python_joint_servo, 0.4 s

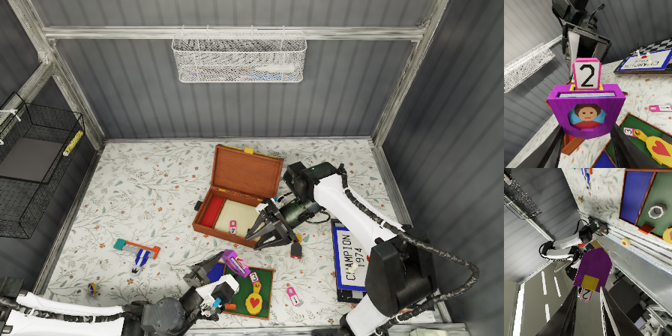R joints 22 92 76 -82 -69 24, 181 -56 244, -42 84 -36, -35 -51 -78, 33. L joints -88 63 18 38 -48 30, 137 7 204, 77 -64 -8, -56 -60 -57, 61. Camera -122 -49 882, 63 -1 -77, -2 -100 0
right.servo_j([0.391, 1.610, 1.331, -1.428, -1.197, 0.423])
right.gripper.move(0.033)
left.servo_j([-1.529, 1.095, 0.321, 0.664, -0.835, 0.524])
left.gripper.move(0.061)

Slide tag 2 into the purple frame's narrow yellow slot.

right.servo_j([0.391, 1.616, 1.340, -1.447, -1.224, 0.413])
right.gripper.move(0.034)
left.servo_j([-1.671, 1.204, 0.627, -0.345, -1.014, -0.316])
left.gripper.move(0.020)
